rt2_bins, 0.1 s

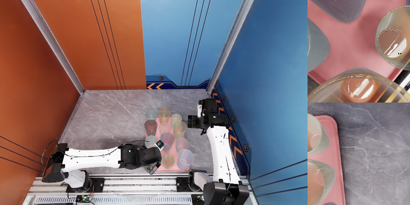R 271 -334 219, 49 -4 -87, -9 -100 0, 93. L 103 -71 130, 30 -34 -89, -76 -66 -1, 83. Camera -127 -87 880, 64 1 -77, -1 -100 -1

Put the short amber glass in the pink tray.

0 128 128 128 128 128 128 0 128 128 128 128 128 128 72
